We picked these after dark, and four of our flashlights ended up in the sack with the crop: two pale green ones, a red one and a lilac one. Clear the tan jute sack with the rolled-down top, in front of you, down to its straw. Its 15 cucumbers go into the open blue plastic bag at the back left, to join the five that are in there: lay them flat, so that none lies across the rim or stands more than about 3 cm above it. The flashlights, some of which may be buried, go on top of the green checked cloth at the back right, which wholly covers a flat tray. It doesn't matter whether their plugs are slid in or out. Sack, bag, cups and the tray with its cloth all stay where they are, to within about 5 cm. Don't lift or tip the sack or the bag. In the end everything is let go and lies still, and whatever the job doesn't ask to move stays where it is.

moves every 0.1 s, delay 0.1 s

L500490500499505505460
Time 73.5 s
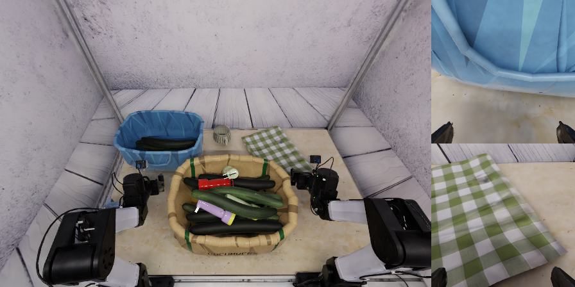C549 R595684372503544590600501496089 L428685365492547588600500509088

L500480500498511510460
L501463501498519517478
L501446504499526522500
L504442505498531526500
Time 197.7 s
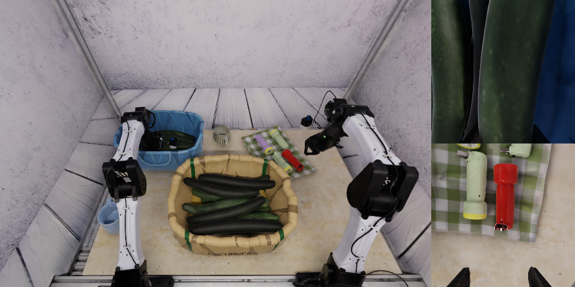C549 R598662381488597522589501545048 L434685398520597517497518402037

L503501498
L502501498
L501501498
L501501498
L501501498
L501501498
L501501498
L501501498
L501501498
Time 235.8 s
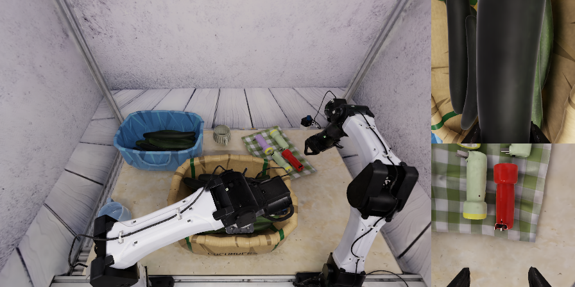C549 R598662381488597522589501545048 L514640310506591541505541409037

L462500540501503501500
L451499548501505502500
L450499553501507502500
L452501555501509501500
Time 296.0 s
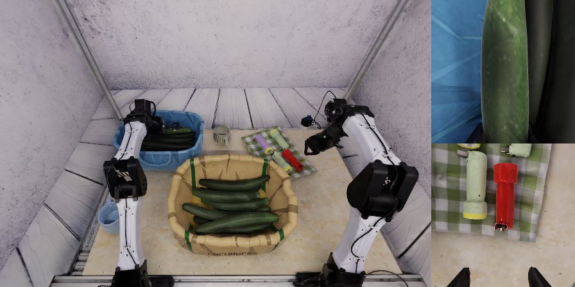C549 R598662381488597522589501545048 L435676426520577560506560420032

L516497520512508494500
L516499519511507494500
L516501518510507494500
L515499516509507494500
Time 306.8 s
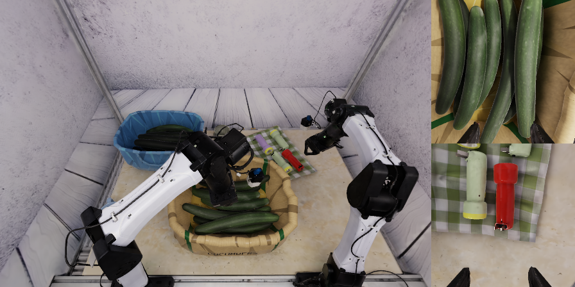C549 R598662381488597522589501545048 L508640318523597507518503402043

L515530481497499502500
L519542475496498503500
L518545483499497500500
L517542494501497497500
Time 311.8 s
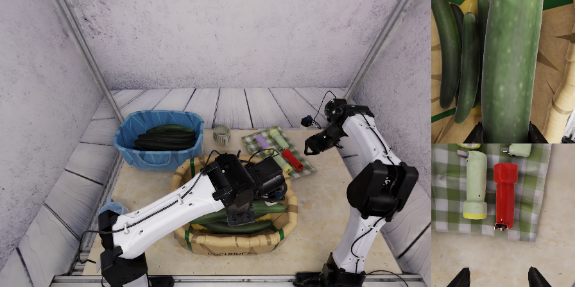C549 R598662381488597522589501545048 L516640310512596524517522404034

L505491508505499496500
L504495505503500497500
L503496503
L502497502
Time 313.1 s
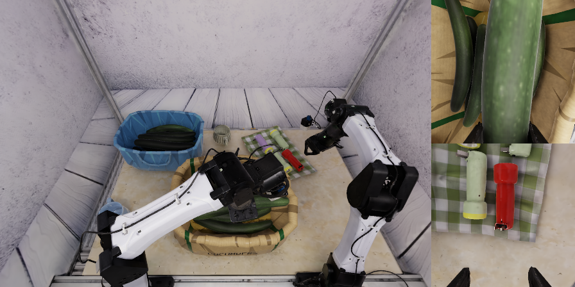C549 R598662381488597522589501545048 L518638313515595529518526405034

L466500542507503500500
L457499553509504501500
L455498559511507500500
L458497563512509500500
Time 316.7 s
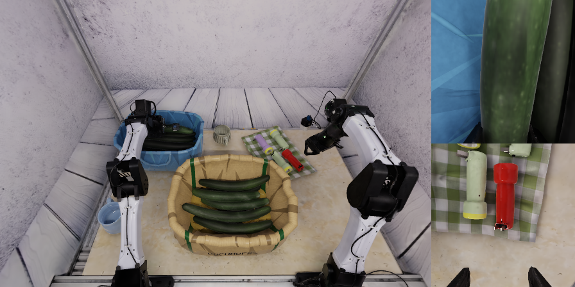C549 R598662381488597522589501545048 L434677431519574565498566425035

L516502510505507494500
L515501509505506494500
L515500507504506495500
L514500507504505495500
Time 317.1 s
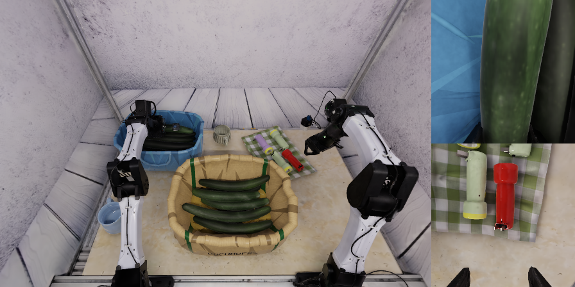C549 R598662381488597522589501545048 L434677432520573565498567426035

L514500507504505495500
L514500507504505496500
L514500507504505496500
L514500507504505496500
L514500507504505496500
L514500507504505496500
L514500507504505496500
L514500507504505496500
L514500507504505496514
L514500507504505496510
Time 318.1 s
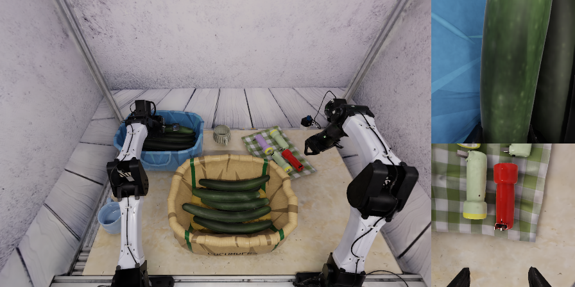C549 R598662381488597522589501545048 L434677432521573565498567426036

L514501505503505496505
L511508500499503497500
L507512497497502498500
L507511497497501498500
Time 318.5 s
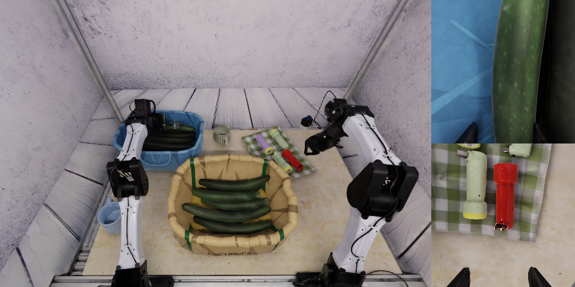C549 R598662381488597522589501545048 L435674434525568569497572430045

L507511497497501499500
L507505494497501499500
L506499490497501499500
L506488482497501499500
L505477474497501499500
L503460461496501500500
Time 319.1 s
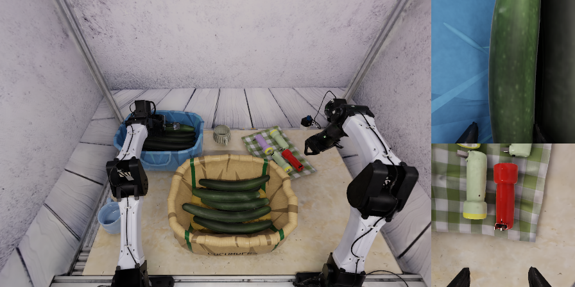C549 R598662381488597522589501545048 L437675434527568568497571430044

L498447448493499501500
L490445432486497503500
L484457419478496505500
L482476407470495506500
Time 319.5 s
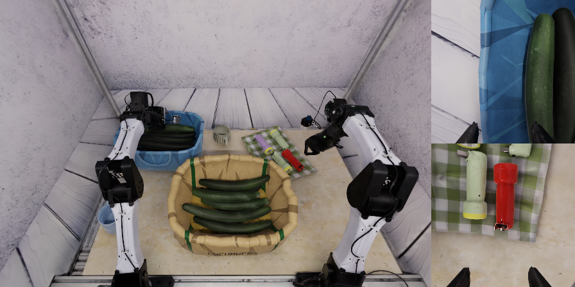C549 R598662381488597522589501545048 L442653426531561572494577437044

L482491400464495506500
L481498404464494506500
L479498409466494506500
L478503420469493507500
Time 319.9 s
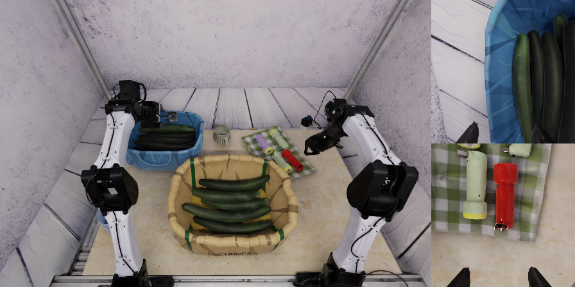C549 R598662381488597522589501545048 L443640409532570564491569428044

L477507428471493507500
L477514440474493506500
L478519449476493506500
L478521455478493506500
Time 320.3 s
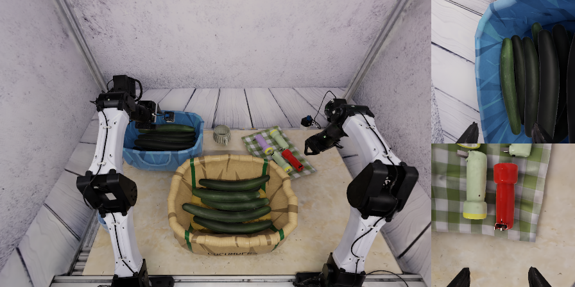C549 R598662381488597522589501545048 L443635400531576557490563423044

L479519459480493506500
L479518462482493505500
L479517463482493505500
L482516464483494505500
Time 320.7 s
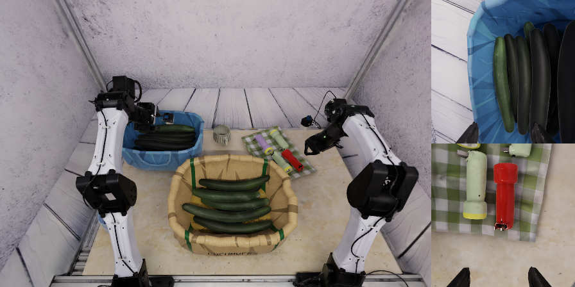C549 R598662381488597522589501545048 L441636398530578555491560420044

L488516468484495504500
L495516472486497502500
L500515477487499500500
L502513483490500499500
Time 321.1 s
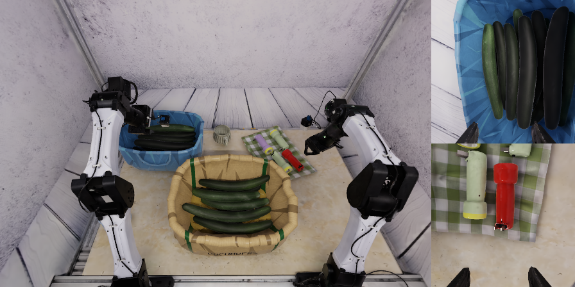C549 R598662381488597522589501545048 L437637393524583551492554416044

L502509488493500499500
L502506493495500499500
L502505496497500499500
L501503499
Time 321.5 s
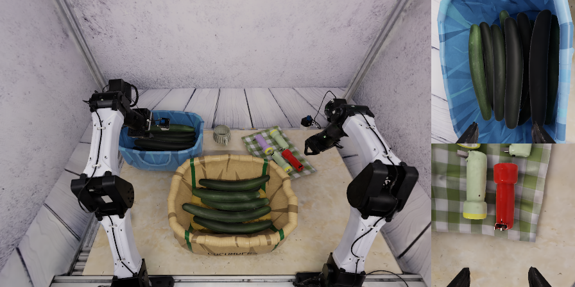C549 R598662381488597522589501545048 L437639389524586545492548413044

L501502501
L501501502
L501501502
L501501502
L501501502
L501501502
L501501502
L501501502
L501501502
L501501502
L508501496499500499500
L515502490497500499500
L529502477495500499500
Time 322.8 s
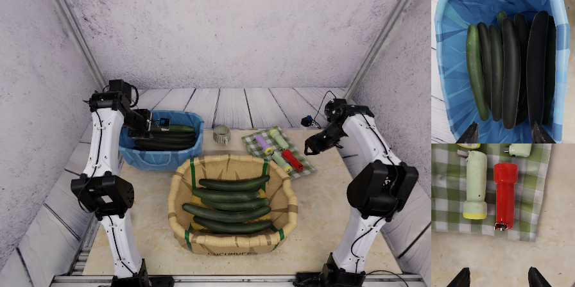C549 R598662381488597522589501545048 L438640389524587544493547412044

L542495466494500500500
L552486454494500500500
L556481450494498500500
L555488445492496500500
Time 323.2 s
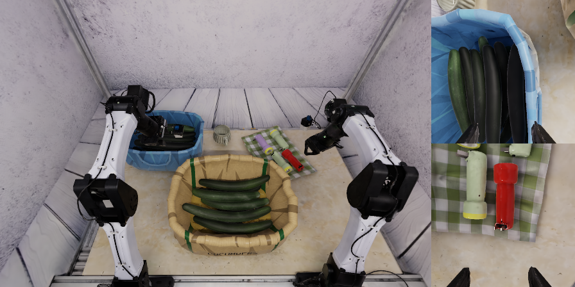C549 R598662381488597522589501545048 L453642380527590535491539408044

L554495444489495501500
L553499443487495501500
L552499445487494501500
L549499445487494501500
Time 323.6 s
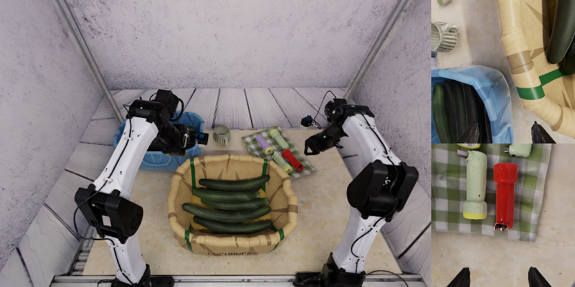C549 R598662381488597522589501545048 L475641364529592525490529405044

L547498445488493501500
L538497451489493502500
L531497457491493502500
L519496468493494502500
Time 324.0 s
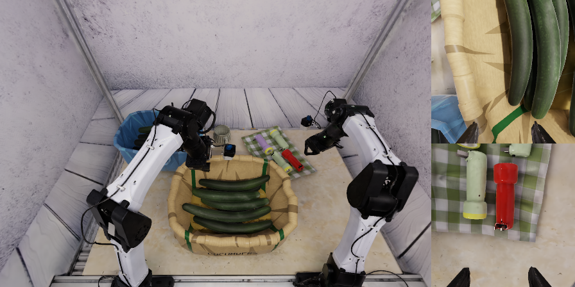C549 R598662381488597522589501545048 L495642348529595514490517402044

L512495477496494501500
L503494487498495501500
L498494493500496501500
L495494496
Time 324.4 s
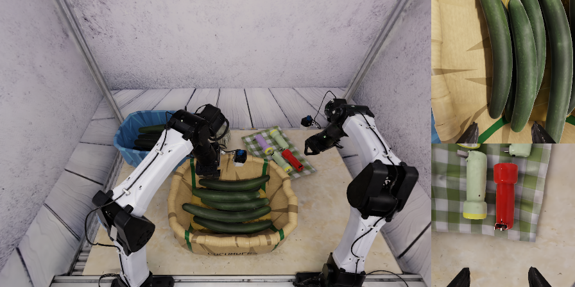C549 R598662381488597522589501545048 L500642342529595509494511401044

L495494497
L495494497
L495494497
L496494497
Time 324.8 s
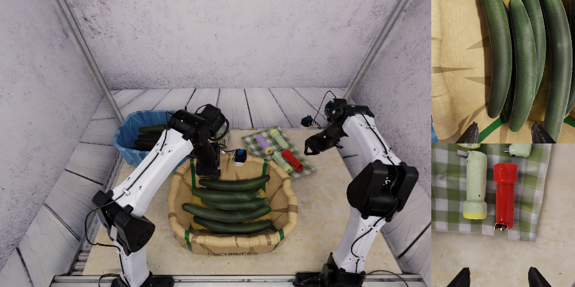C549 R598662381488597522589501545048 L500642342528596509496511401044

L497494497
L498494498
L499496499
hold
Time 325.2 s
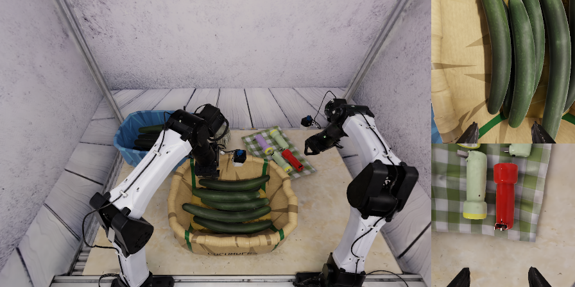C549 R598662381488597522589501545048 L499641341527596511496512401044

hold
hold
L504508496498500503500
L508516493496499505500
L515529486492498509500
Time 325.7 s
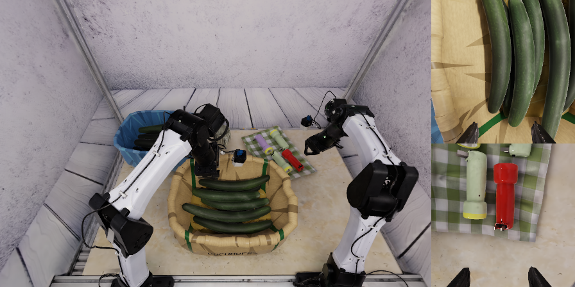C549 R598662381488597522589501545048 L500640340527596511496512401044

L518543483489496513500
L517558485487495514500
L514568489488495514500
L509566497492495510500
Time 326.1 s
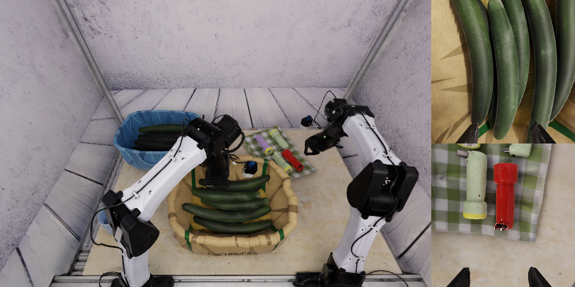C549 R598662381488597522589501545048 L506649334518598504495505400044

L508559503496496505500
L507549506499497502500
L508542507
L507533507
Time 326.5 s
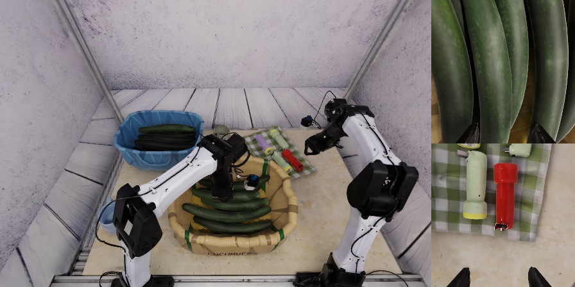C549 R598662381488597522589501545048 L507665332512599499498500400044

L506529505
L505525504
L503524502
L502519501
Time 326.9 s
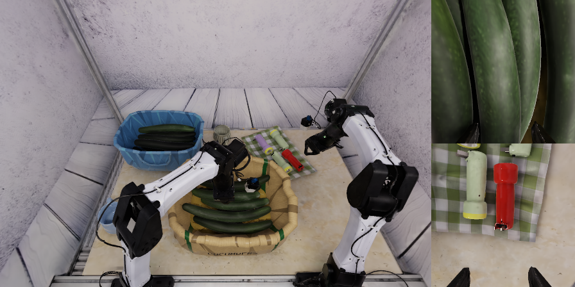C549 R598662381488597522589501545048 L509670334514599501499501400044

L500517500498500502500
L499514499498500502500
L498514499497500503500
L497514498497500503500
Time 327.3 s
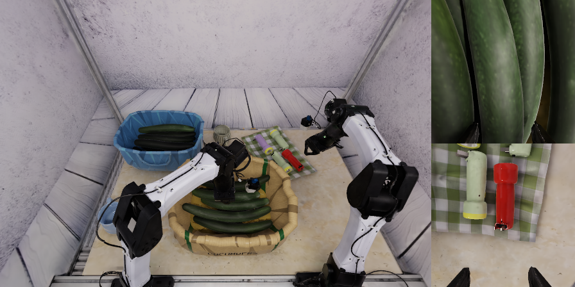C549 R598662381488597522589501545048 L509671334514599502499502400044

L497514498497500503500
L497514498497500503500
L498512499498500503500
L499508499
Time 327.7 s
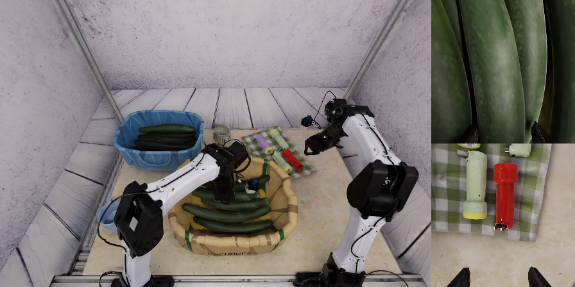C549 R598662381488597522589501545048 L509673334513599501499501400044

L499503500
hold
hold
L500500500500500500494
L500500500500500500494
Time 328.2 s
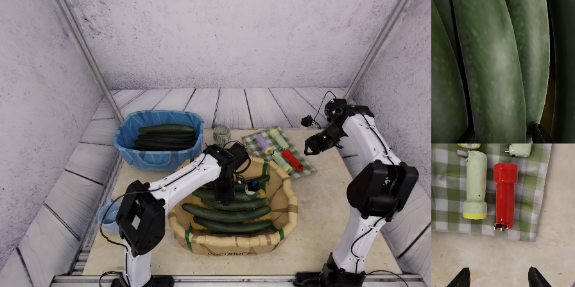C549 R598662381488597522589501545048 L509674334512599500499500400043

L500500499499500500488
L500500497498500500488
L500500496498500500488
L500500496498500500494
